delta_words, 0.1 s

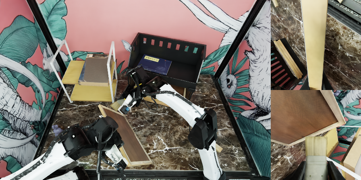R -65 668 471, -69 72 10, -65 -67 36, 37. L -61 683 252, 49 83 25, -73 55 -41, 14. Camera 880, 0 77 63, 100 0 0

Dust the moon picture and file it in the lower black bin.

R left 4 down 13 tipnear 1 cw 1 tipright 2 close 37 L left 7 down 4 away 5 tipaway 1 ccw 2 tipleft 1 close 14
